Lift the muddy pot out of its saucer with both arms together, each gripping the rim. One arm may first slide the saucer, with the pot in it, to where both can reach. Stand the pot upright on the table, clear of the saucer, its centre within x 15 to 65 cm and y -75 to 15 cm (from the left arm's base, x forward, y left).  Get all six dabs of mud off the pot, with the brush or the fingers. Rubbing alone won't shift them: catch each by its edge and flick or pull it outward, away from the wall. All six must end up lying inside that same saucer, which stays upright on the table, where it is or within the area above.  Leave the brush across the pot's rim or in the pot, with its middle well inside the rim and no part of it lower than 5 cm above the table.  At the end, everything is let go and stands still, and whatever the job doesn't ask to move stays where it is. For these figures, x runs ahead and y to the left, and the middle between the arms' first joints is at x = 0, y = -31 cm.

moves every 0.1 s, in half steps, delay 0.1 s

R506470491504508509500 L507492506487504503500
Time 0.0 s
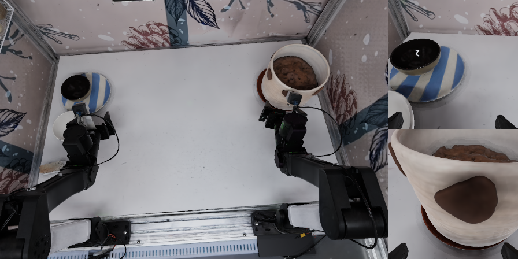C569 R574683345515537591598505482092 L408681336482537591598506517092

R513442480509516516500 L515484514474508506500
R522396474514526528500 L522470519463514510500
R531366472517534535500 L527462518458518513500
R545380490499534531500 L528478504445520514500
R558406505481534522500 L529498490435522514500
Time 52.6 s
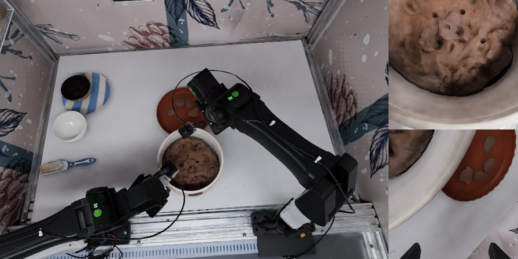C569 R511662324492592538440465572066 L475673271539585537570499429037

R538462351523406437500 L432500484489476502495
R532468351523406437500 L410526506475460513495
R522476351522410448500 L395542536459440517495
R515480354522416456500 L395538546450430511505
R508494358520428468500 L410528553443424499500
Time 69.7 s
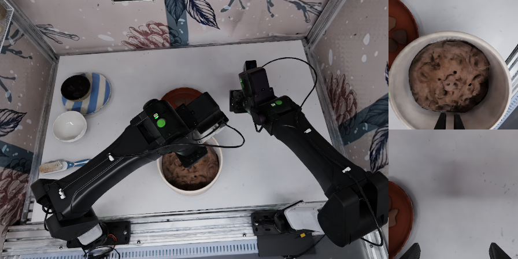C569 R538666345496578563600499507067 L496650292516598510555500416018

L427512512499518506529
L402520517498524508530
L381528516497530512516
L355538514494534517507
L347540512492538519500
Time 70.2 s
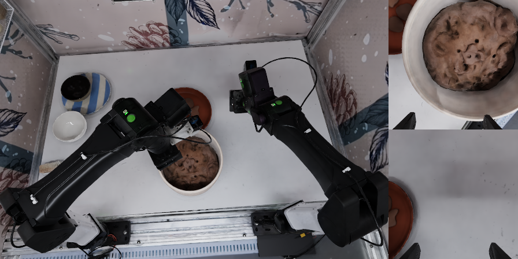C569 R538666345496578563600499507067 L476654294510599506547501412067

L344548509490538518500
L342552507488536518500
L339556504486534517500
L339556504486532517500
L339556502488530516500
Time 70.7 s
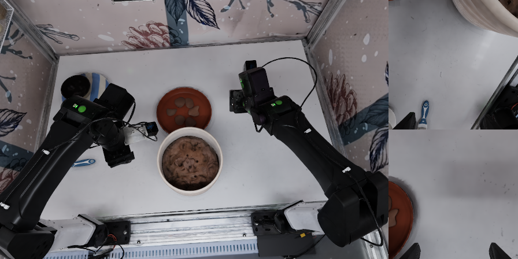C569 R538666345496578563600499507067 L443663296501600498536498407068

L338558500490528516500
L338558500493526515500
L338556500494526515500
L336556501498526516500
L334556499500526516500
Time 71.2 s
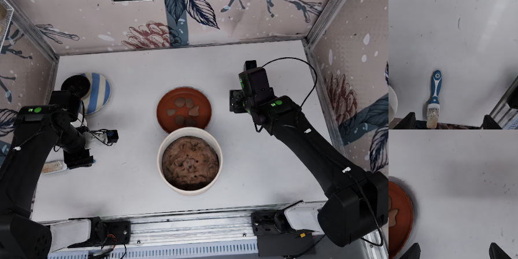C569 R538666345496578563600499507067 L410675295493600493531495405068

L352552499500526516500
L370550501499526514500
L411558504498524510500
L440570503494520507500
L469556499493514503500
